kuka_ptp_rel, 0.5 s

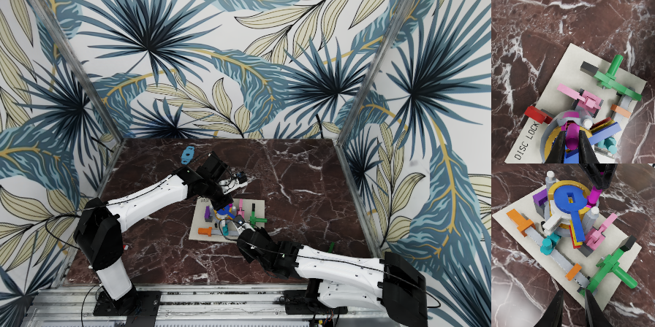R joints 65 62 31 -18 26 12, 188 -79 107, 64 35 -69, 61 -78 17, 22. L joints -43 103 84 -43 11 20, 310 -19 137, 20 -45 -87, -91 -42 1, 12. Camera -113 -65 890, 62 -1 -79, -1 -100 1

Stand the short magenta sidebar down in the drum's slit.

R: GRIP(22.7)
L: PTP_REL {A1 -0.15, A2 -0.14, A3 -0.03, A4 -0.07, A5 -0.09, A6 -0.13}
L: GRIP(0.0)
